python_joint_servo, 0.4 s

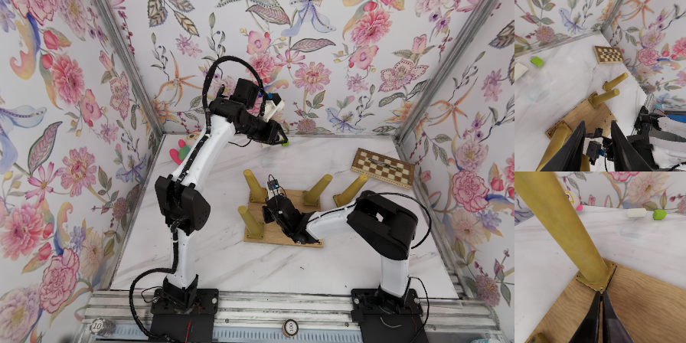R joints 55 113 51 28 26 21, 330 46 59, 79 36 -50, 38 -92 -7, 5. L joints -24 118 130 -65 35 -1, 408 11 303, 21 -73 -65, -64 -61 47, 34. Camera -148 75 858, 61 1 -79, 0 -100 -1
right.servo_j([0.964, 1.964, 0.888, 0.485, 0.460, 0.365])
right.gripper.move(0.005)
left.servo_j([-0.421, 2.055, 2.270, -1.142, 0.618, -0.017])
left.gripper.move(0.034)

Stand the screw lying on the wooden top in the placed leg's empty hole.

right.servo_j([0.969, 1.999, 0.836, 0.667, 0.490, 0.259])
right.gripper.move(0.000)
left.servo_j([-0.448, 2.096, 2.301, -1.092, 0.592, -0.065])
